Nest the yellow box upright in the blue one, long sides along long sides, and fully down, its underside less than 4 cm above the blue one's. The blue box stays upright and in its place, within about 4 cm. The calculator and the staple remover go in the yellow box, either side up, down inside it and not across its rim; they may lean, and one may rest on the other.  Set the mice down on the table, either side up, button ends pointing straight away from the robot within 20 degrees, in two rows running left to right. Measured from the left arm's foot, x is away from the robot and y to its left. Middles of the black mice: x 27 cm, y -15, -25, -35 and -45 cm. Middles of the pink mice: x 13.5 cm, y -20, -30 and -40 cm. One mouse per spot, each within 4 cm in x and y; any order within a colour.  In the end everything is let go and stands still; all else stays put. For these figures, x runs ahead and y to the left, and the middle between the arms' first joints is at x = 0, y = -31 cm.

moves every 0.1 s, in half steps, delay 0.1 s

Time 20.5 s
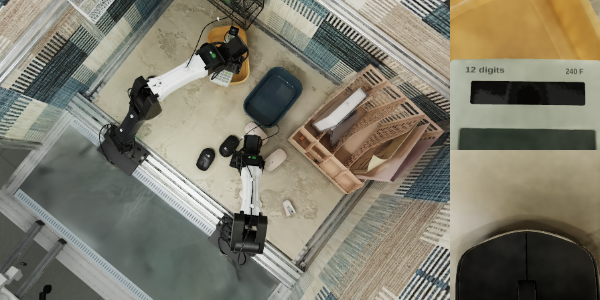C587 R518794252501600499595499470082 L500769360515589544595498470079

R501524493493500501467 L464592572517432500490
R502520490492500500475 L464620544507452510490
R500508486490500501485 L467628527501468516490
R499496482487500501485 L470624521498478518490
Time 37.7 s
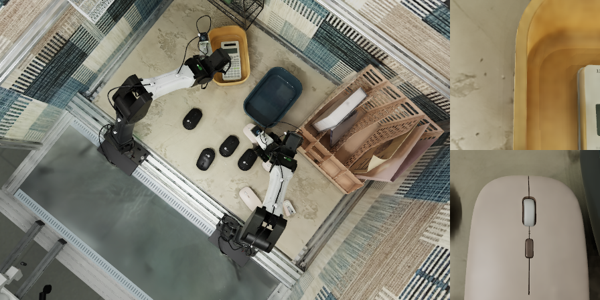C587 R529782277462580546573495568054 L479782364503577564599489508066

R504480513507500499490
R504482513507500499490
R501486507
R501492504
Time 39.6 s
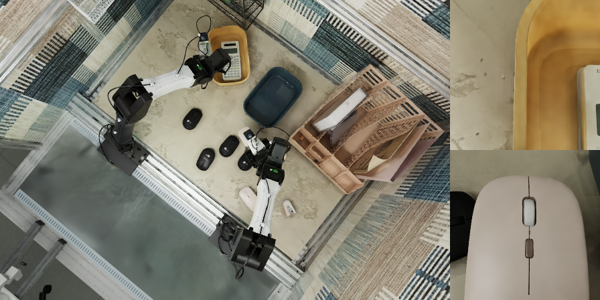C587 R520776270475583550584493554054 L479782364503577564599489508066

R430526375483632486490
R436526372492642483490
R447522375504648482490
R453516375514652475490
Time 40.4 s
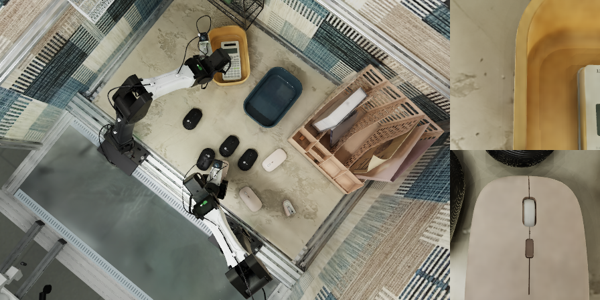C587 R488783238524589539594488469054 L479782364503577564599489508066

R504566476541566485490
R530546493533546485490
R541524502521528487490
R544524496510516482490
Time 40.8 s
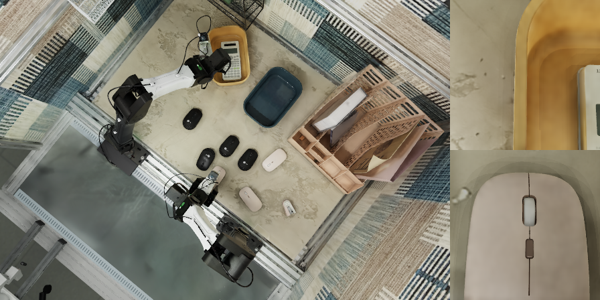C587 R482792233536584541582492444054 L479782364503577564599489508066

R547522491503508477517
R550520485497504475517
R550498482495502474513
R545472486496500476500
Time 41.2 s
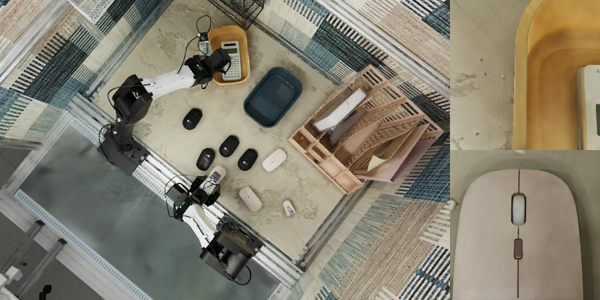C587 R483793233539582542578495438070 L479782364503577564599489508066

R541432488497500477500
R534400495499498482500
R551408495496492487500
R576436489490486487500
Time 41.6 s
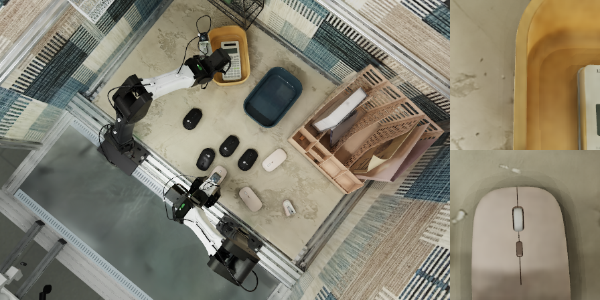C587 R483783233537582543578497438070 L479782364503577564599489508066

R622476476482468487500
R643502466476450487500
R655516455476430487500
R643516455477414491500
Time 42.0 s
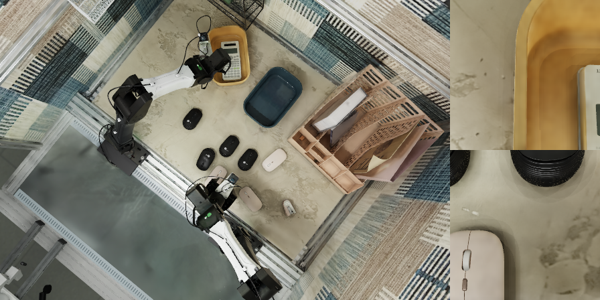C587 R500776231528586543582502442070 L479782364503577564599489508066

R635516449479404487500
R638518440479396487500
R651520425482390490500
R665516411487384496500
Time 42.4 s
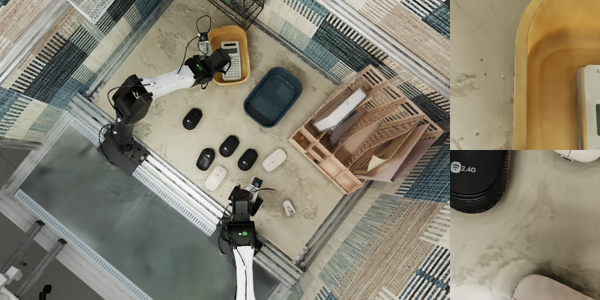C587 R521775226518588544591502459070 L479782364503577564599489508066

R676512391494376500500
R691504377503370506500
R701490370517368506500
R711488361528368506500
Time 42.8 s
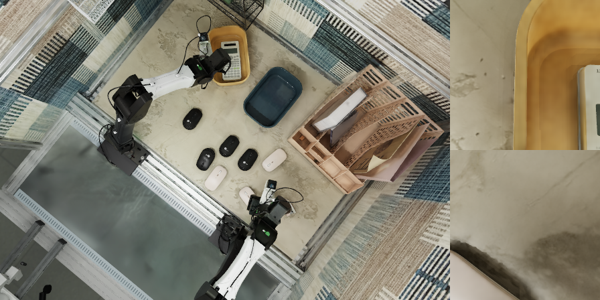C587 R536778218506594534598500481070 L479782364503577564599489508066

R692488365531378500500
R671490371533386496500
R627496389531404495500
R580504413527420496500
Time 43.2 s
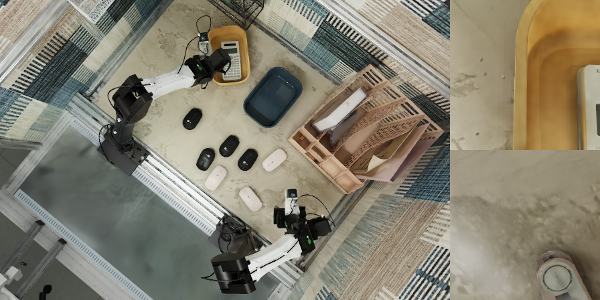C587 R554776211495594535600503506070 L479782364503577564599489508066

R529508444520438500500
R482508479513452504500
R458504502507466510500
R460506502503480514500
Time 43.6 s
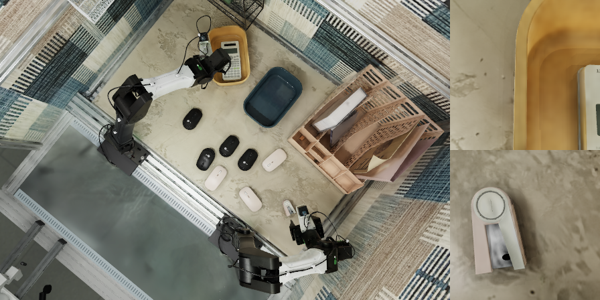C587 R569776200492590543594493533070 L479782364503577564599489508066

R466508500500488514500
R467508498498490516500
R472508500498494516500
R477508500498496513500
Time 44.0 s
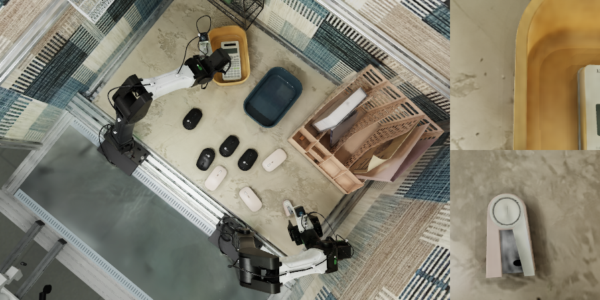C587 R567776200488589543592494538070 L479782364503577564599489508066

R487506498497498508500
R494504497
R497504497
R500504497
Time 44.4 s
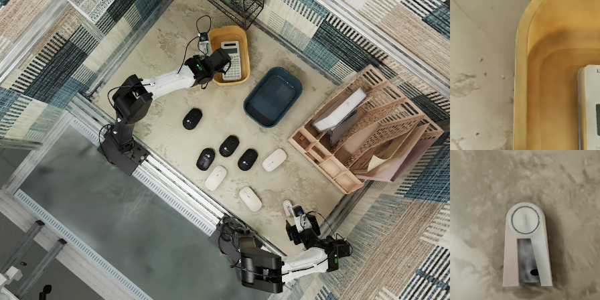C587 R564776200483589543592498540070 L479782364503577564599489508066

R501502496
R501502496
hold
hold
hold
